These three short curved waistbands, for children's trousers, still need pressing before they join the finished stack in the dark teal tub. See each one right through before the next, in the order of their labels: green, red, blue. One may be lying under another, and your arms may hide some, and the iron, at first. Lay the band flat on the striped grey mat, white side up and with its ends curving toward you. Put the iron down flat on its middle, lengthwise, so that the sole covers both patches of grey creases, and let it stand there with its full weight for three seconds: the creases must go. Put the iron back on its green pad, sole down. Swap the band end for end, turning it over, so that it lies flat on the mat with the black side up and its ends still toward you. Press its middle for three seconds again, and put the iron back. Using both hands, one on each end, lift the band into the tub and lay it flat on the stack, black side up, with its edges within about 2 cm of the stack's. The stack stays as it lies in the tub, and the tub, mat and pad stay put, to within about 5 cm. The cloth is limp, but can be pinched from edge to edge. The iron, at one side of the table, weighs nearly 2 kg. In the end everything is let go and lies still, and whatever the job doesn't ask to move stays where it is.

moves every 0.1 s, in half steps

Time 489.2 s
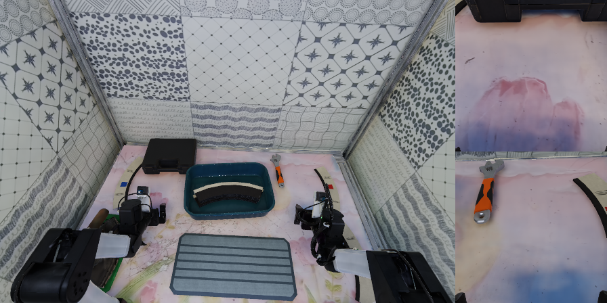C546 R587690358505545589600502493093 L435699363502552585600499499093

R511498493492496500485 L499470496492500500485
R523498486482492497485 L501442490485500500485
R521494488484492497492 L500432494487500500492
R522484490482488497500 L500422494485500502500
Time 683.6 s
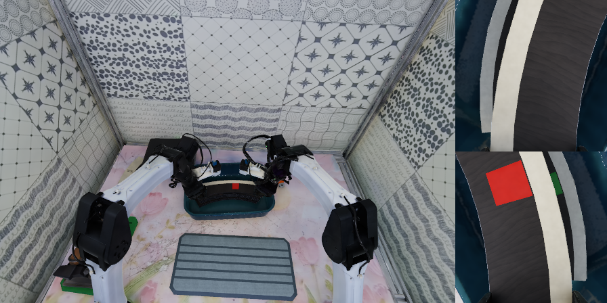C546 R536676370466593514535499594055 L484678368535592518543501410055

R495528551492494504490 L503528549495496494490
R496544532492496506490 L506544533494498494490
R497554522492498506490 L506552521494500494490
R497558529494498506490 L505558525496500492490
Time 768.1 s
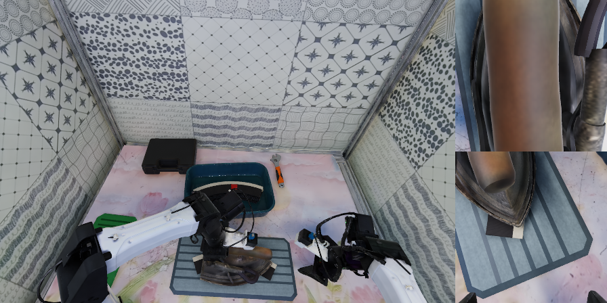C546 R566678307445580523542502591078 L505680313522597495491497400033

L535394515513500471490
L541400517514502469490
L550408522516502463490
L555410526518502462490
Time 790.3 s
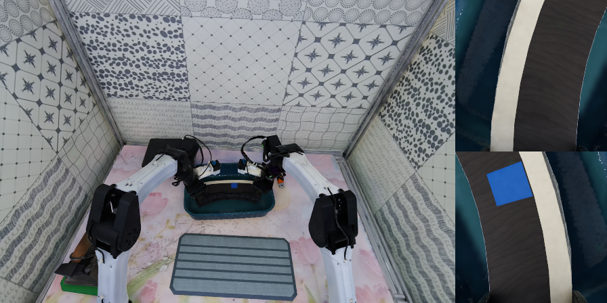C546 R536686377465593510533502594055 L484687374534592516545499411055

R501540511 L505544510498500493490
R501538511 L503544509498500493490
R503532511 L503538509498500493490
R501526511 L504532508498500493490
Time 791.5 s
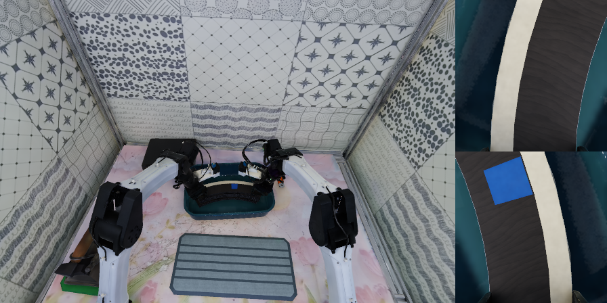C546 R536691378464593511534502594055 L484692375536592516545498411055

L503502499
L503502497
L503502497
L503502497
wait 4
R498502499500500500525 L503502499501500498524
R498502499500500500525 L503502499501500498524
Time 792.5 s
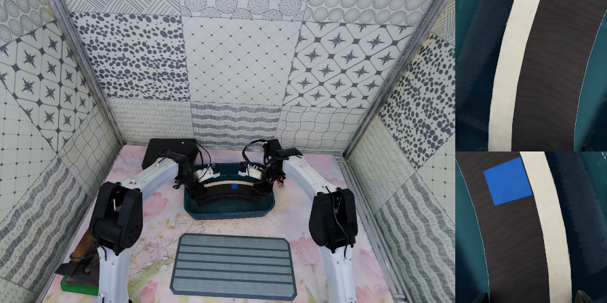C546 R536691379463592511533502594062 L484692375537592515545497411061

R499500497498500499517 L500500500500500500517
L498492508
R501498496 L497488510
R501496496 L499488510506498502500
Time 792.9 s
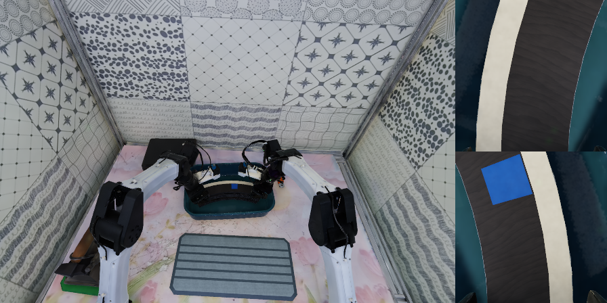C546 R536692379463592511533502594078 L484694374538592513544494410078

R501494498 L499488510506498502500
R500492500 L499488510506498502500
R499462502 L497458510
R500434500 L497428510
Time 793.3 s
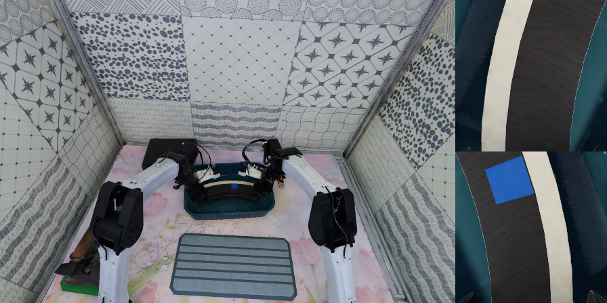C546 R536689379464593510533502594078 L484692375538592514544496410078

R514416490 L482408497
R530412472 L465404478
R548434452 L445422455
R561430446 L430430451
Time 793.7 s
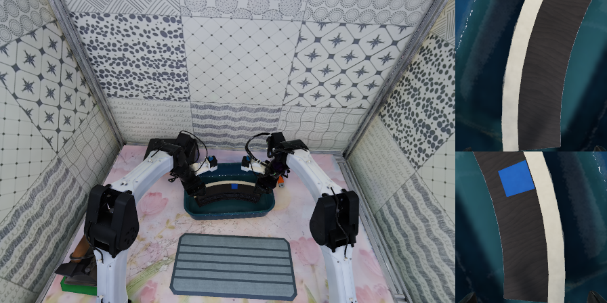C546 R540682377465593508534505594078 L480680374537592516545497411078

R546434460 L449450463
R537438461507498504500 L454466458
R530450465507496504500 L462478461
R529460461503496503500 L461480456496504499500
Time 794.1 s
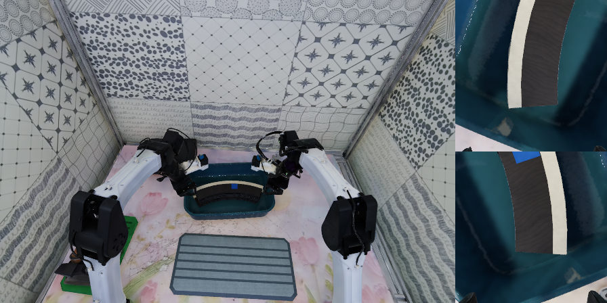C546 R548676372465593509535504594078 L473676370536592516546498411078

R517460472505496504500 L470476468
R518458476507496504500 L477474472
R516462476506496506500 L484476472
R514464475505496506500 L484480472
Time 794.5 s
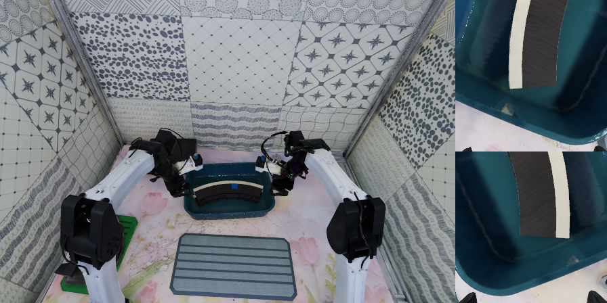C546 R551674370466594509535504594078 L469673368536592516546498411078

R512464476505496506500 L482480471
R509462478505496506500 L485480474
R508464475505496506500 L486480472
R508464475505498506500 L487480473
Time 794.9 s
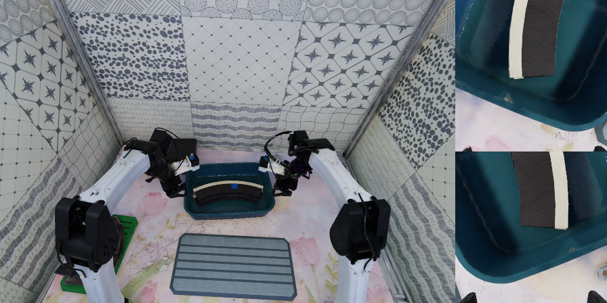C546 R554673369466594509535503594078 L466672367536592516546498411078

R507464477505498506500 L489482476
R502468480505498506500 L492486479
R499470483504496508500 L496488480
R497474484504496508500 L500490481
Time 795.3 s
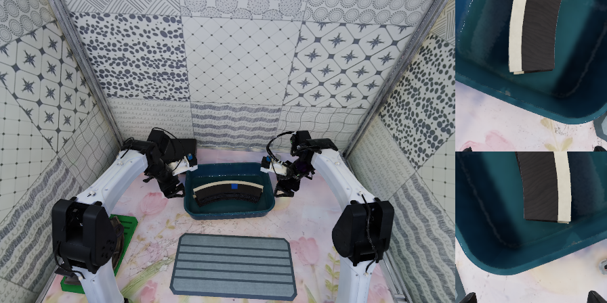C546 R555672368466594509535504594078 L465671366536592516545498411078

R496474486506498508500 L500488481
R495474488506498506500 L499488483
R493472487506498506500 L501488484
R494472494506498506500 L500488487
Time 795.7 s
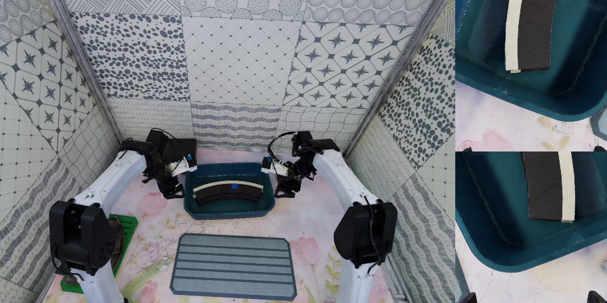C546 R555670366465593510534503594078 L465670364537592516545497411078

R495482496505498504500 L500494492
R499496497 L501500496
R500506500 L501504498
R501506503
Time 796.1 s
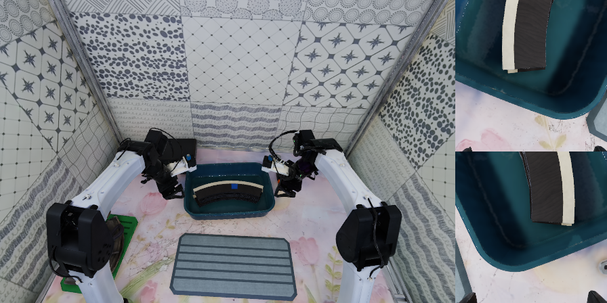C546 R554668365463592511533503594078 L465669363538591516545497411078

R501504503
R501504503
R501504503
hold
hold
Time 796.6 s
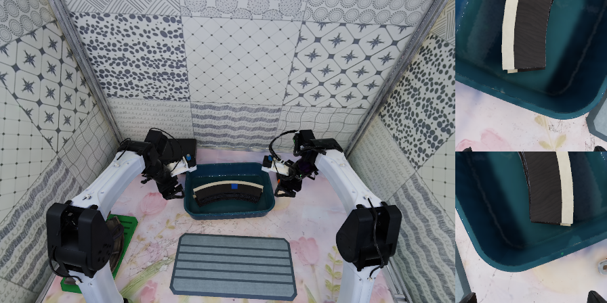C546 R554668366463592511533502594078 L465669363538591516545497411078

hold
hold
hold
hold
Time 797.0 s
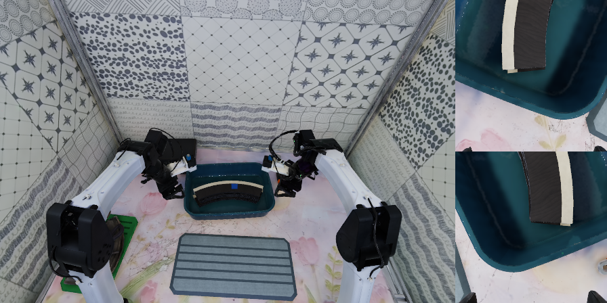C546 R554668366463592511533502594078 L465669363538591516545497411078

hold
hold
hold
hold
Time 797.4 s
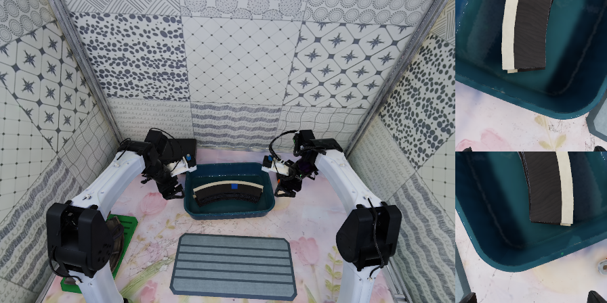C546 R554668366463592511533502594078 L465669363538591516545497411078

hold
hold
hold
hold
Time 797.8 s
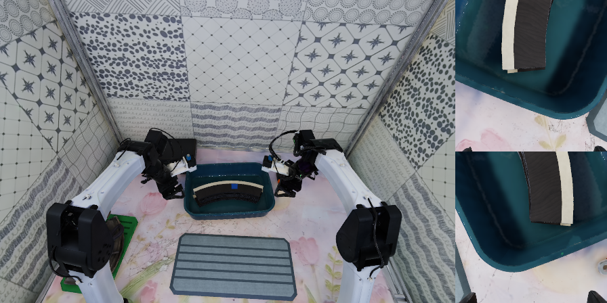C546 R554668366463592511533502594078 L465669363538591516545497411078

done
